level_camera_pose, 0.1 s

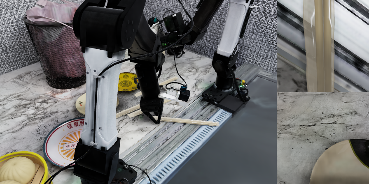R 51 433 1005, -65 46 61, 67 -6 74, 94. L 63 502 587, 24 97 -5, -17 -1 -99, 39. Camera 516, 0 57 82, 100 0 0
R513608501435546561567494574094 L516625397524597495483499401039

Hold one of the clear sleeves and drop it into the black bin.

L516625397524597495483499401035
